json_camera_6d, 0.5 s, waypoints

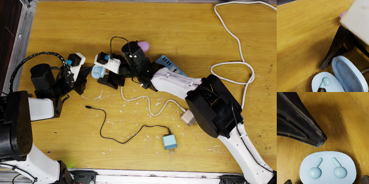R -137 -76 853, -87 2 50, 16 -93 33, 77. L -181 -83 814, 60 -54 59, 77 60 -22, 0. Camera 793, -1 -33 -95
{"right": {"position": [-0.137, -0.076, 0.853], "rotation": [-0.469, -0.366, -0.804, 0.165, -0.930, 0.328], "gripper": 0.077}, "left": {"position": [-0.181, -0.083, 0.814], "rotation": [0.236, -0.587, -0.774, 0.766, 0.603, -0.223], "gripper": 0.000}}

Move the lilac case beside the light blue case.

{"right": {"position": [-0.126, -0.082, 0.783], "rotation": [-0.472, -0.366, -0.802, 0.164, -0.930, 0.328], "gripper": 0.078}, "left": {"position": [-0.181, -0.084, 0.814], "rotation": [0.236, -0.588, -0.774, 0.767, 0.602, -0.224], "gripper": 0.000}}
